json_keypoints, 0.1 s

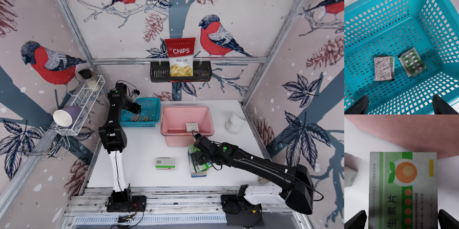R 210 -97 141, 43 17 -89, 37 -93 0, 86. L 543 317 168, 40 -22 -89, -48 -88 -1, 77. Camera -122 61 886, 65 0 -76, -1 -100 0
{"right": {"points": [158.8, -117.4, 247.5, 190.9, -47.9, 141.0, 229.9, -146.3, 141.2]}, "left": {"points": [494.6, 342.5, 274.9, 519.8, 274.3, 168.0, 566.3, 359.0, 168.5]}}

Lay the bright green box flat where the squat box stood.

{"right": {"points": [160.0, -117.6, 240.6, 192.0, -46.5, 134.9, 231.4, -145.8, 134.0]}, "left": {"points": [494.7, 342.5, 275.0, 520.1, 274.6, 168.0, 566.3, 358.9, 168.6]}}
